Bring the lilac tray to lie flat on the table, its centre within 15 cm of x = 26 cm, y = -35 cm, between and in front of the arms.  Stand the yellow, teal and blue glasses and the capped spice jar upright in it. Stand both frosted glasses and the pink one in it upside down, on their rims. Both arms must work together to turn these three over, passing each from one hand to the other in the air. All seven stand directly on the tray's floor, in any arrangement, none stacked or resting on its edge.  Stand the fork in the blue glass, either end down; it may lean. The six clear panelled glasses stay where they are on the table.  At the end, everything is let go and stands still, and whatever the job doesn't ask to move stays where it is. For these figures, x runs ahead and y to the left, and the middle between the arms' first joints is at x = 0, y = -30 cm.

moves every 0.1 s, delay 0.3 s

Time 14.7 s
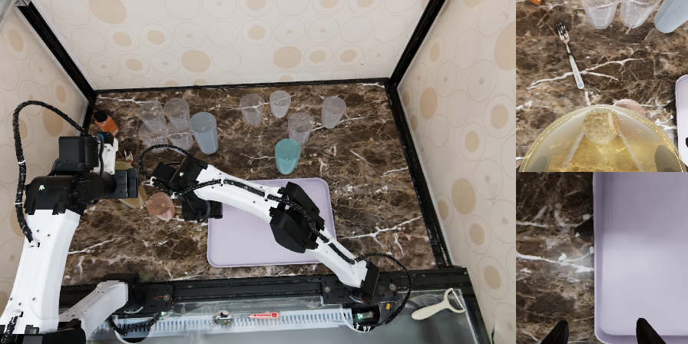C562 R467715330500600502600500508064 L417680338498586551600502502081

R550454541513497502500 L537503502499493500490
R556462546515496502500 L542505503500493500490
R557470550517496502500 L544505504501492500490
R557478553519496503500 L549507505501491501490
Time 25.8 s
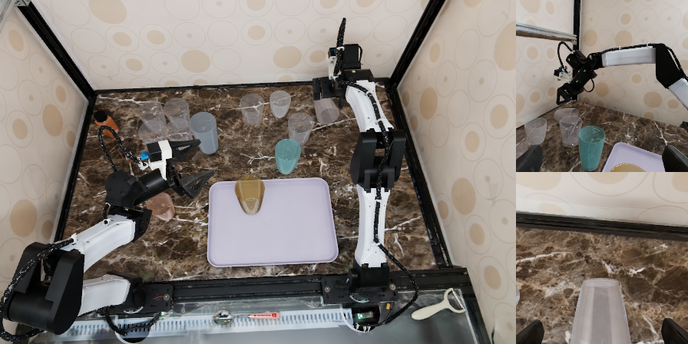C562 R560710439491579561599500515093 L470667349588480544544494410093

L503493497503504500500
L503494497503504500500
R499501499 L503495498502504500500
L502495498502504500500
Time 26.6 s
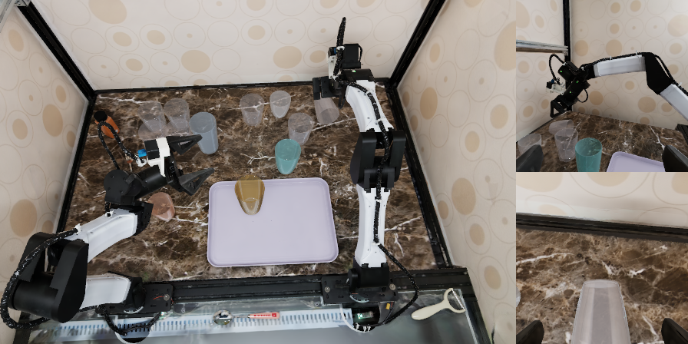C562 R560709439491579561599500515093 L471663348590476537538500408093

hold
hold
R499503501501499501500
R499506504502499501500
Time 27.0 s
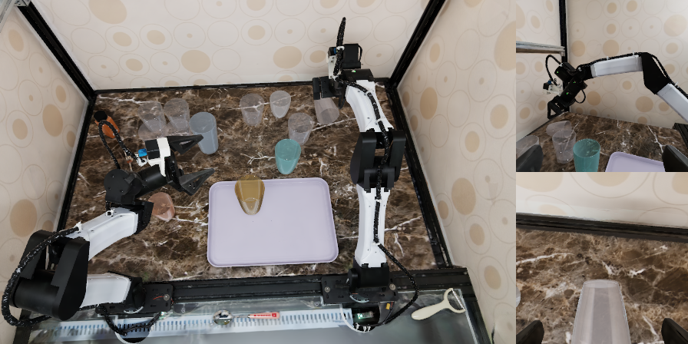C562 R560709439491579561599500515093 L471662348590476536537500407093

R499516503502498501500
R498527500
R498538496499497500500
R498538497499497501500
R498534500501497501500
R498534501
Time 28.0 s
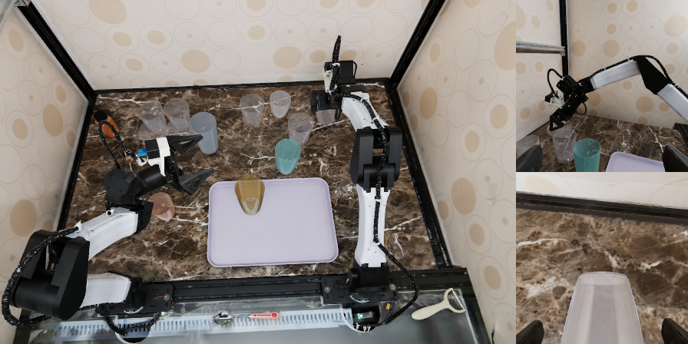C562 R560725438490579560599500517093 L471662348590476536537500407093

R500512499
R499509499
R500506499
R500504499
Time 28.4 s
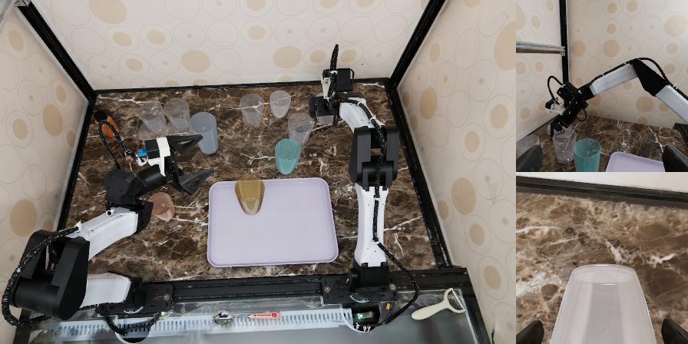C562 R560731438490580559599500517093 L471662348590476536537500407093

R500504499
R500505499
R500505499500499501460
R500505498500499501460
R499505497499499500460
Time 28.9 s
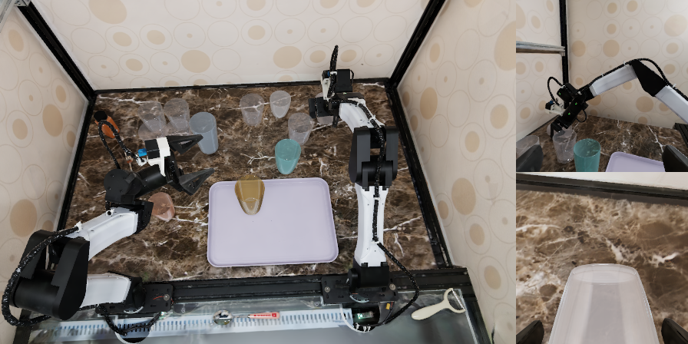C562 R560732438490580559599500517093 L471662348590476536537500407093

R499505496498499500460
R500505495498500500460
R501505495498500500460
R500507493496500500490
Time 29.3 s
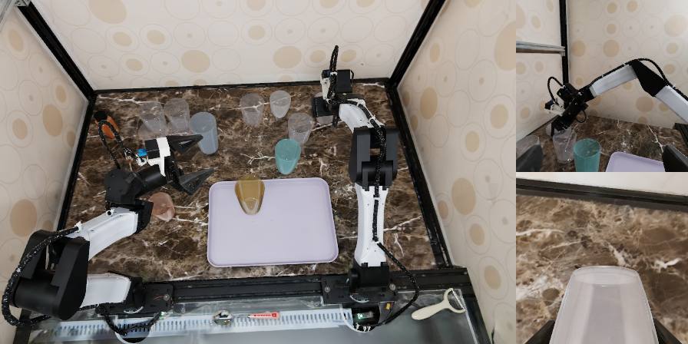C562 R559732439489579561598500518071 L471662348590476536537500407093

R500508491495500500490
R500501490494500500490
R500493489494500500490
R500481490495500500490
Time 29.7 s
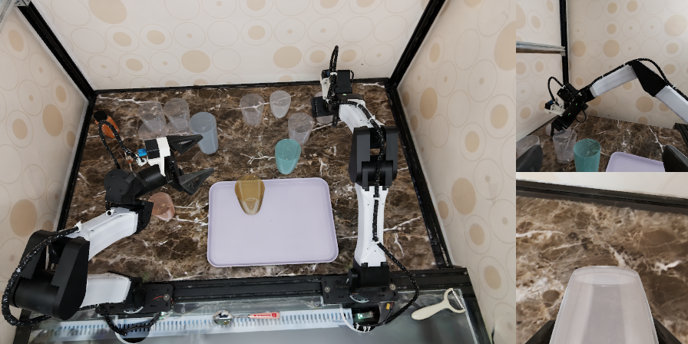C562 R559732439488578561598500519071 L471662348590476536537500407093

R500468492496499500490
R500454494500498499490
R499440498505496498490
R496417502513493496490
R494396506520491495490
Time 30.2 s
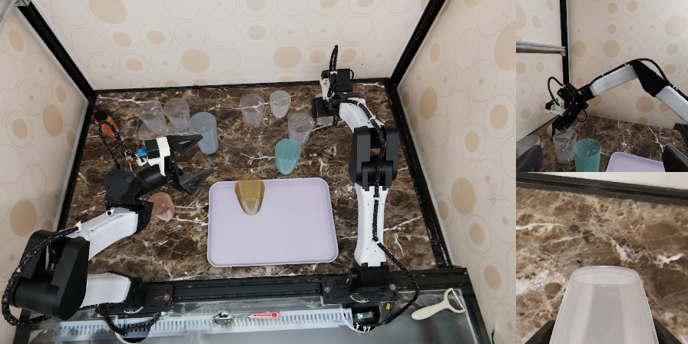C562 R559732437488581557598501519071 L471662348590476536537500407093

R488382503527488494490
R484381496530486493490
R476395487531484492490
R470406485533482492490
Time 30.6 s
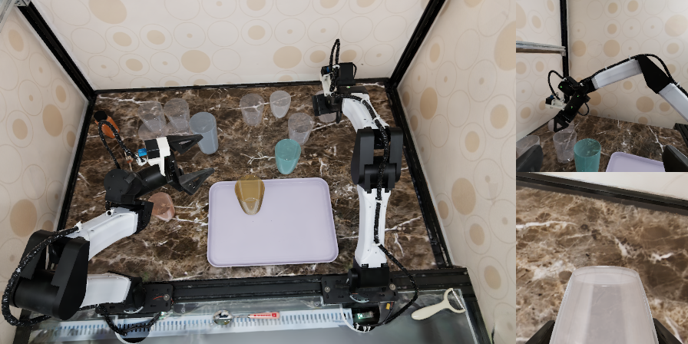C562 R559721435487580558597497525071 L471663348590476536537500407093

R466417483534481491490
R466421483536480491490
R467422483539479491490
R467422482542478491490
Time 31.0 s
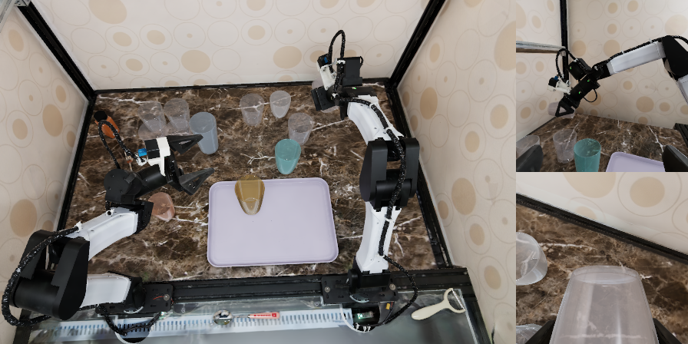C562 R553701427481569570591486539071 L471663348590476536537500407093

R466423480544478491490
R465425479545477491490
R464427476545476491490
R463429474546476491490
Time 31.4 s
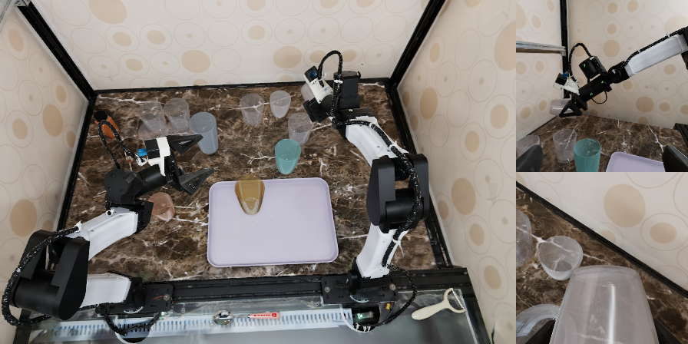C562 R543694417469554578580470553071 L471663348590476536537500407093

R463431471546475491490
R463433468547475491490
R462435465547475491490
R462437462547475491490
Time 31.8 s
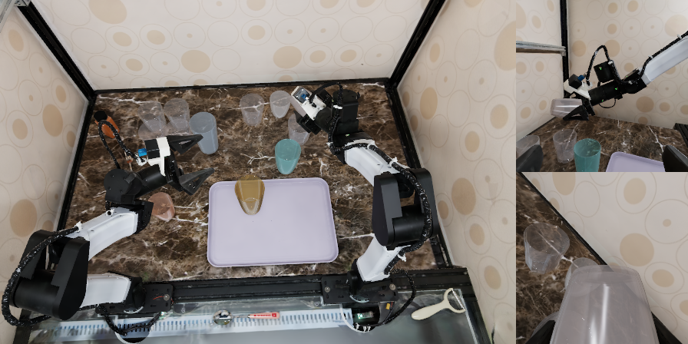C562 R534689407452535581562449559071 L471663348590476536537500407093

R461438459547475491490
R460440457546475491490
R459442453545476491490
R457445451543477492490
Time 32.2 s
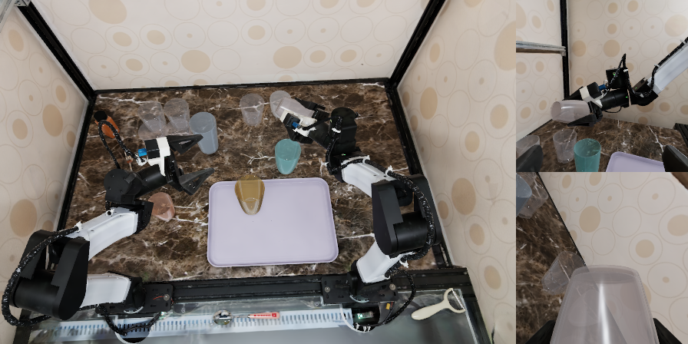C562 R523685396434516573542428554071 L471663348590476536537500407093

R455447447540480493490
R453450445537482494490
R453452446532485496490
R456454449528488498490
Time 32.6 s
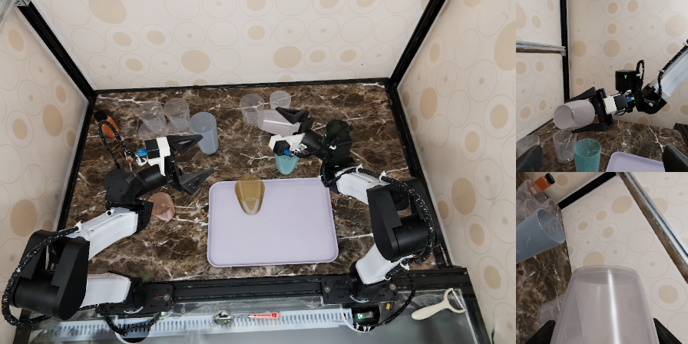C562 R510680383417502556523410538071 L471663348590476536537500407093

R464459459522492501490
R471464467518495502490
R481470480514499503490
R488473488511501503490
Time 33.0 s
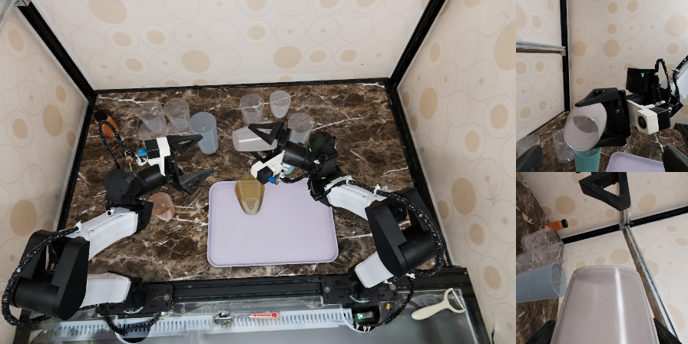C562 R494673364407496537512403519071 L471663348590476536537500407093

R496474495509503504490
R500474499508503504490
R503474501507504505490
R503474501506503505490
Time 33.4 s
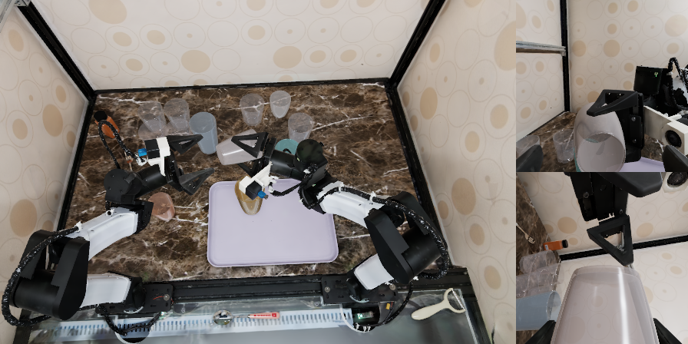C562 R486671356404495529509401512071 L471663348590476536537500407093

R503474501506503505490
R503474501506503505490
R503475500506503505490
R502479500505502504490
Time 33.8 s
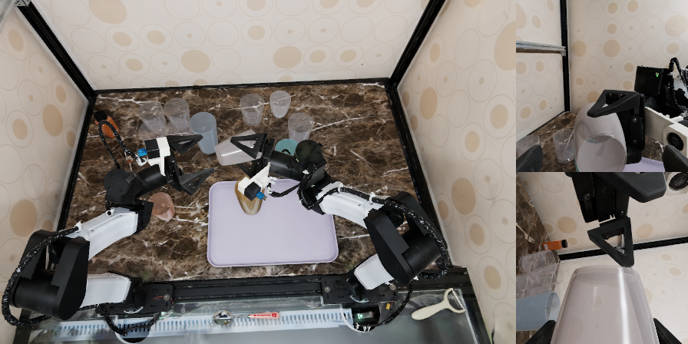C562 R486671356405495529509401511071 L471663348590476536537500407093

R500485501504501503490
R499491502
R499495501
R499498501
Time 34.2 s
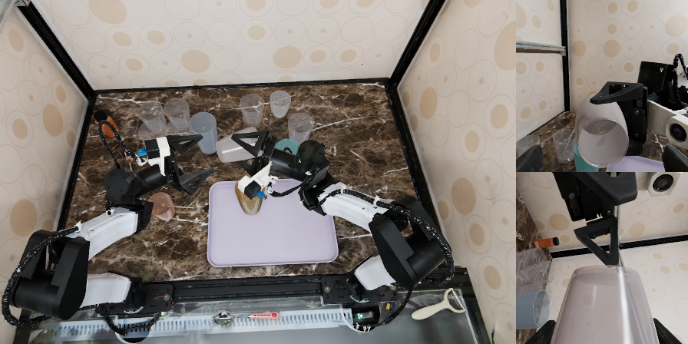C562 R487667356405491531512401507071 L471663348590476536537500407093

hold
hold
hold
R500502500
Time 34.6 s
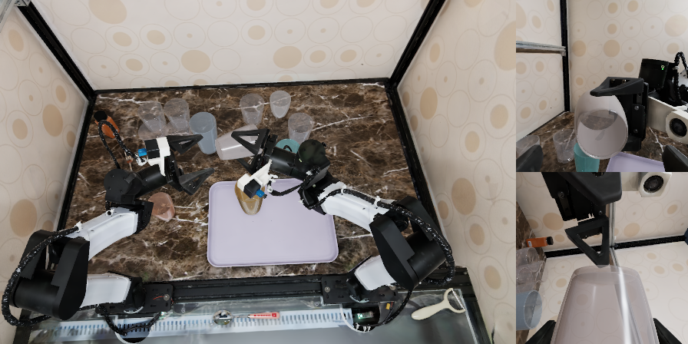C562 R487665356406489531513401504071 L471663348590476536537500407093

R500502500
R500502500
R500502500
R500502500
R500502500
R500502500 L504502505500497500500
R499502500 L508503510500495500500
R499502500 L518504513500494501500
R499502500 L528505514500495502500
R499502500 L534505512500496502500
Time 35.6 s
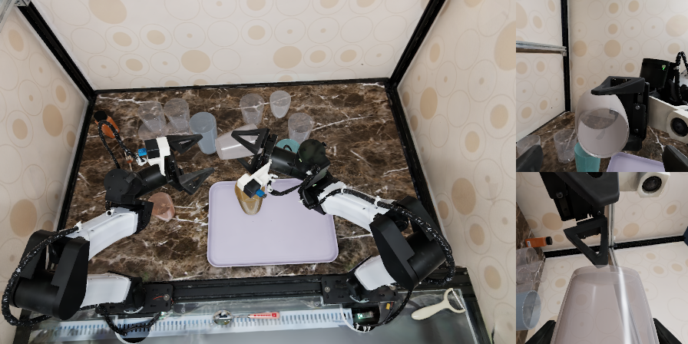C562 R487664356406489531513401504071 L471663349589476537539500408093

R500502501 L535506513500495502500
R499502500 L530505511500495502500
L525504510501496502500
R500502501 L518502507502497501500
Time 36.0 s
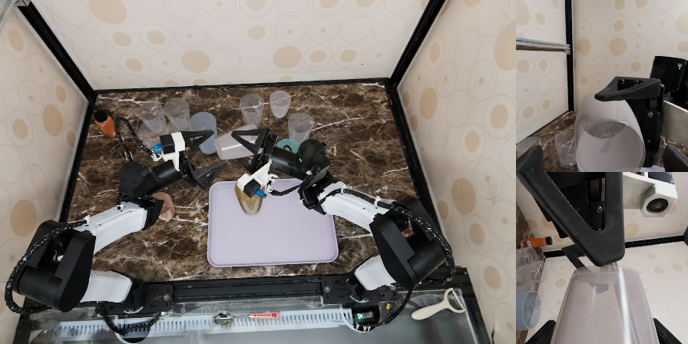C562 R487664356406489531513401504071 L479664353589477540541499409093

R500502501 L514501505
L509500501
L506498498
L504497497502500500460
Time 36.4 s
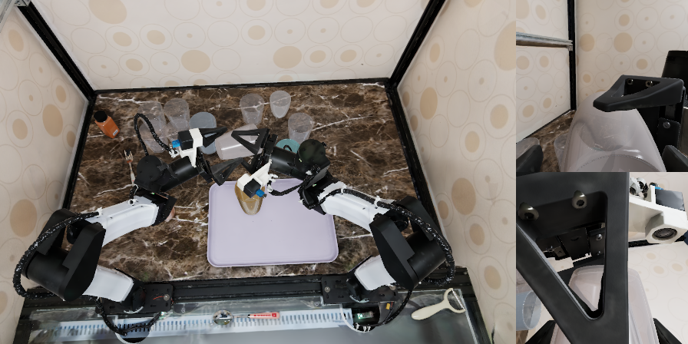C562 R486665356406489531513401504071 L486665357588479543544499410093

L504498496502501500460
L503498498502500500460
R499499498 L502497498502500500460
R499500498 L502497499502500500460
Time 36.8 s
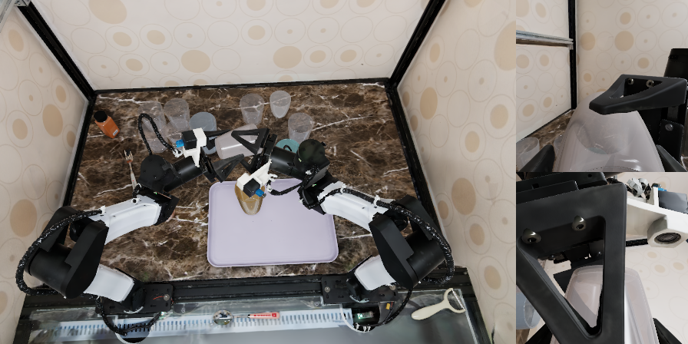C562 R487665357406489532513401505071 L488666357588479543544499410071

R499500498 L501497500502500500460
L501497500
L501497500
L501498500
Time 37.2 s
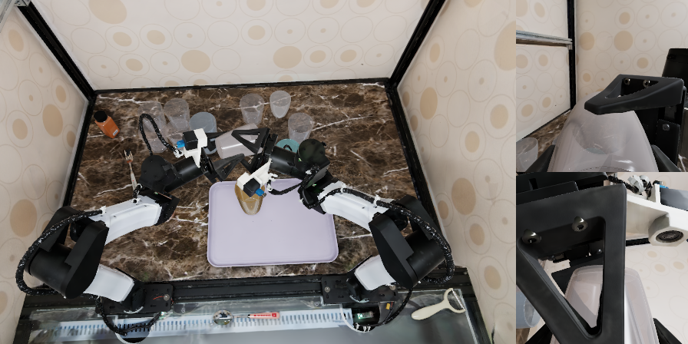C562 R487665357406489533513401505071 L488666357588479543544499410068

L501497500
R499500498500499500523 L501498500
R499500498499499500524
R499501498499499500521
L500502498
L500502498
L500502498
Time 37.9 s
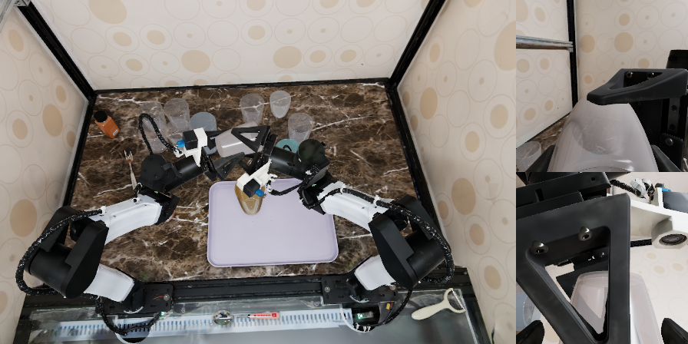C562 R486665356406489532513401505092 L488665357587478543545502411068

R500500499 L500503497
R500500498500499500500 L501503496497502500490
R507501498 L494503494497502501490
R515503497499498500500 L488503492497502501490
R527505500497500500500 L482505490495501502490
R538508503495502501500 L478507489494501503490
R545515518489507502500 L476508489493499505490
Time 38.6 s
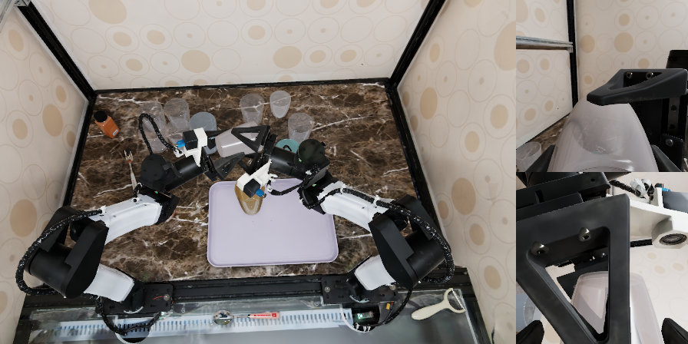C562 R486665356405489531513401505093 L488665357588478543545502410068

R546523530483511503500 L477511488491498507490
R542530542476515503500 L482515482489496510490
R538539549470518504500 L486517477488495512490
R531543551464520504500 L493521476487494514490
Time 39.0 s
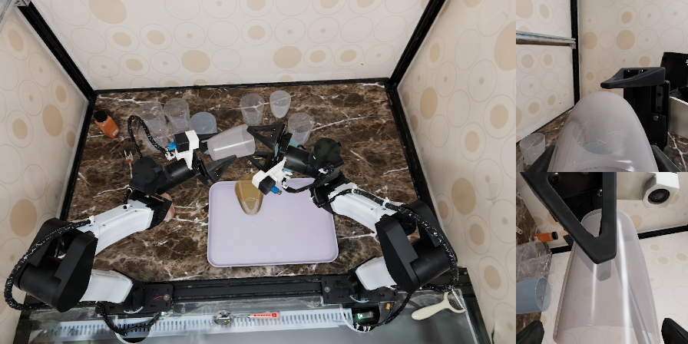C562 R497667360407491534514402512093 L483665355587481546546500411068

R528540552461522505500 L499526477485493516490
R526532549461524505500 L504532480482492518490
R525531546461525505500 L504533483481491520490
R524534543460525504500 L503527486482489521490
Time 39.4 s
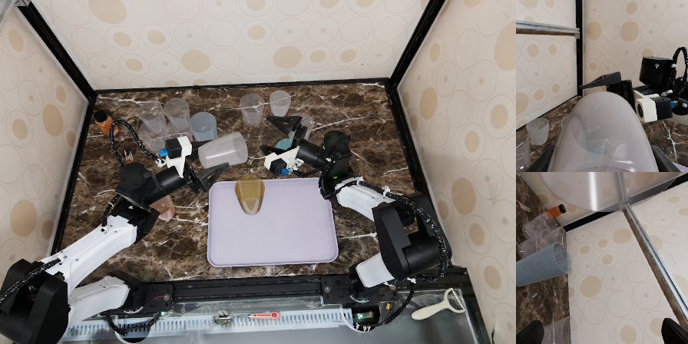C562 R506677373413501549519409536093 L480663347586491550550497414068

R524537540459526504500 L502519487483489521490
R524538537459526504500 L502516486483488522490
R524538535459525503500 L500517486482488523490
R523537533460524503500 L500517485481487524490
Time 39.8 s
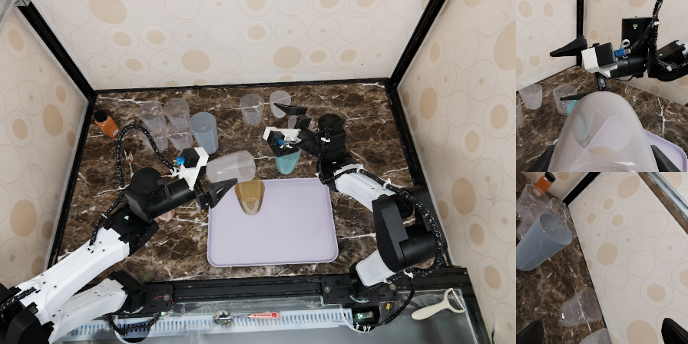C562 R510681386424517563532426559093 L484670340583513554556491417068

R523537532461524503500 L499519485480487525490
R524537530463523502500 L500522485479486525490
R524537529464522502500 L498522485479486525490
R524537528467521501500 L497520485479486525490
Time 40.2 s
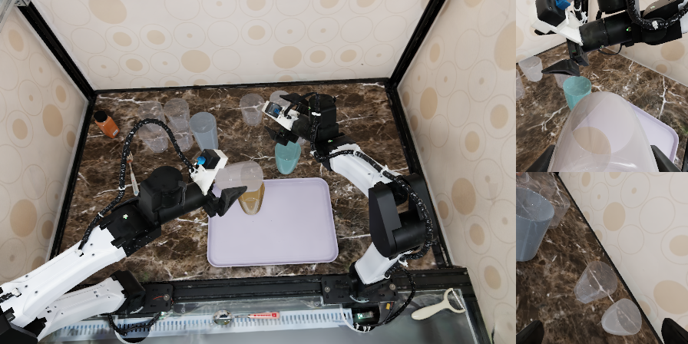C562 R513686398436538567548451573093 L489669334574537556563491423068

R523536528469519501500 L496518484479486524490
R523536527472517501500 L496517483480486524490
R522535528474516500500 L496518481481487523490
R522535527477514500500 L498518480481487523490
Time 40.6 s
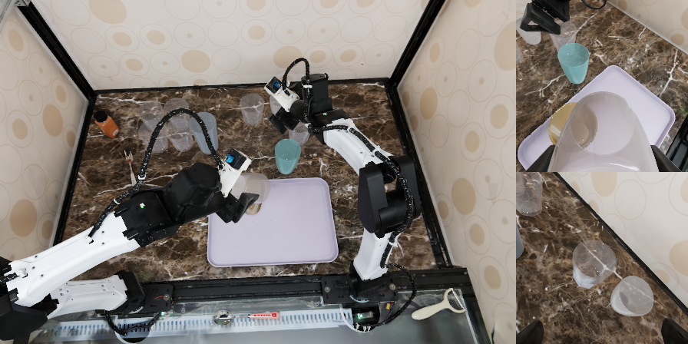C562 R516692409447556564562474574093 L495672329559562552571491430068

R521534527479512499500 L499518479482487522490
R520534525483510499500 L502517479484488520490
R519533523485509499500 L503518479486489519490
R517531518488507499500 L503520480488491517490
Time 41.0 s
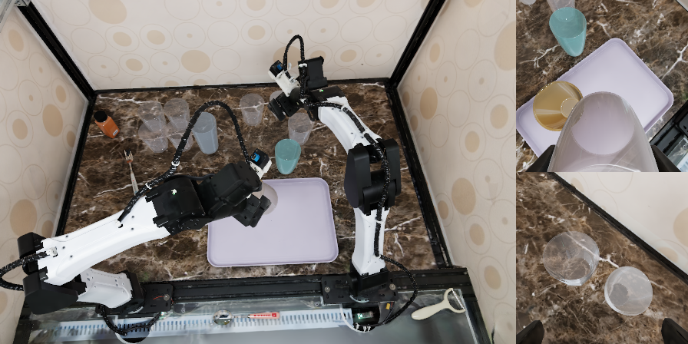C562 R518698421454568557572490569093 L501673325542579544578494438068

R514528515490506499500 L503521481490492515490
R512524509492504498500 L496521486492493513490
R511521506494503498500 L492519490494494511490
R511517502495503498500 L487512495496495508490
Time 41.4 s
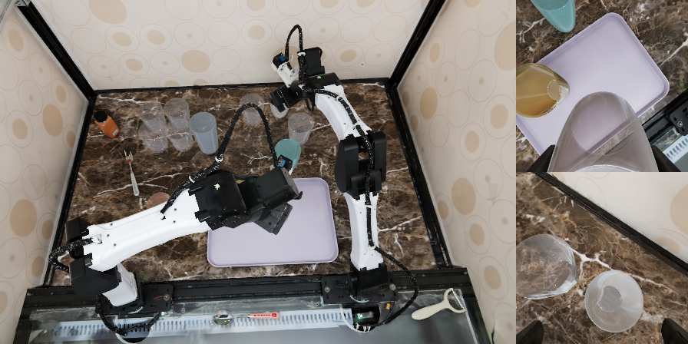C562 R520704430457573553577498564093 L510677319529589536582496443068

R511515501496502498500 L487507497497496506490
R511513501497502498500 L488504498498497505490
R511512502497502498500 L488503498498498505490
R511512502497502498500 L488503498498498505490
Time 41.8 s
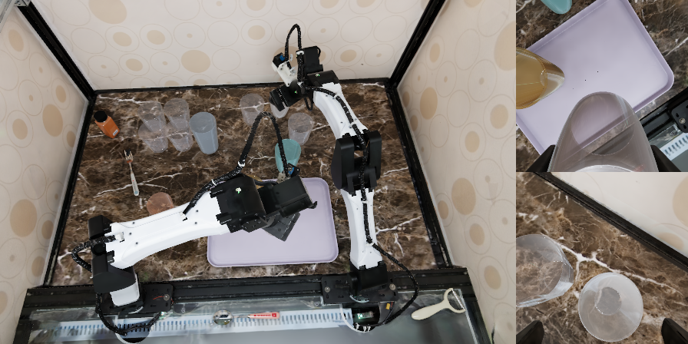C562 R520707432458575551577500563093 L512681317522592532584499446068

R510512502497502498500 L489503498498498505490
R510512501498502498500 L490503499499498504490
R507509500 L493502499499499503490
R503504499 L496502500
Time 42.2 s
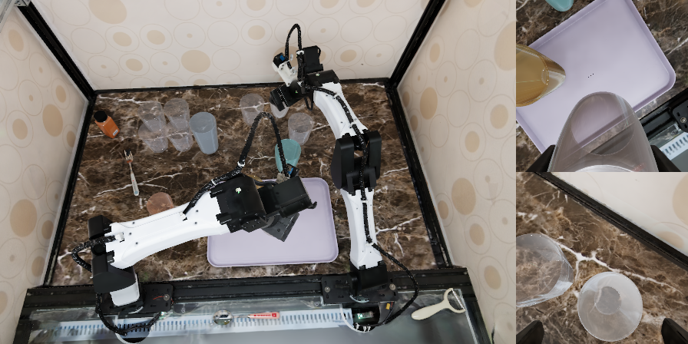C562 R521707432458575551578501563093 L511682316521593532585499447068

R500504498 L498502501
R499504498
R499502499
R498498500
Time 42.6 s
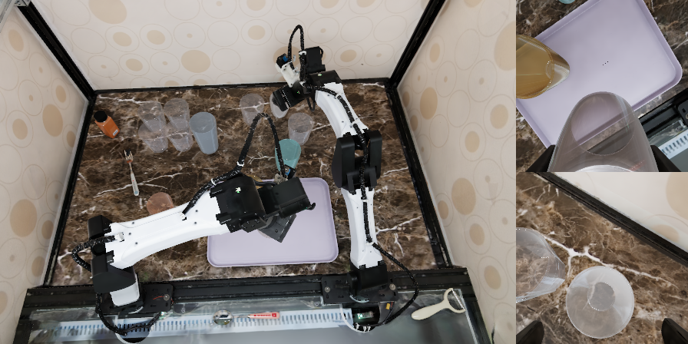C562 R523709433460576551579501561093 L509682316518594531585501448068

R498497501
R498497501
R499497501
R499497501
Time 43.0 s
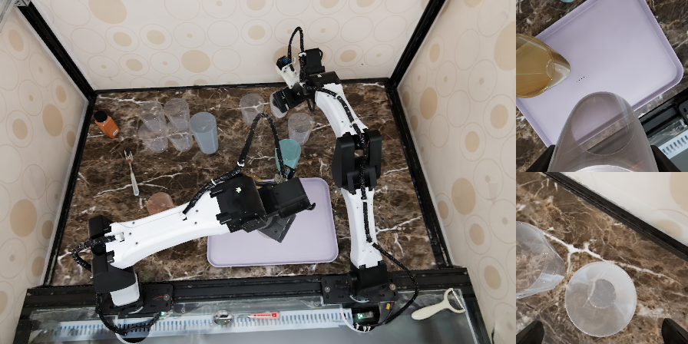C562 R523711432461577550579501561093 L509682316517594530585501448068

R500497501
R500497501
R500497501
R498500504 L504503501501500498490
R497502507503499501500 L508507502501500496490
R495512509 L508518502501500496490
R493522511 L506528502501500497490
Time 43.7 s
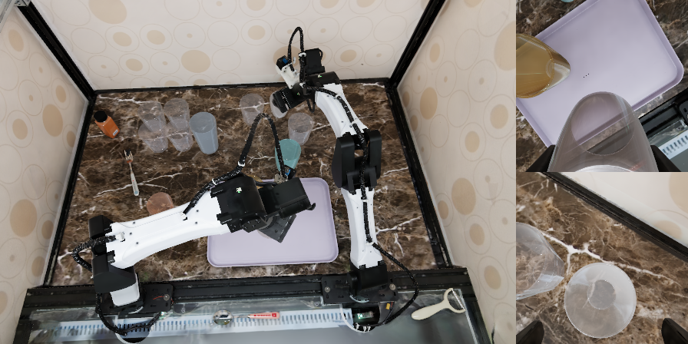C562 R523711432461577550579501561093 L509682316517594531585501448068

R492534510 L503535500501500497490
R491544509 L503536500502499495490
R491542506497499499500 L503535500502499494490
R491536505497499499500 L504533501503499492490
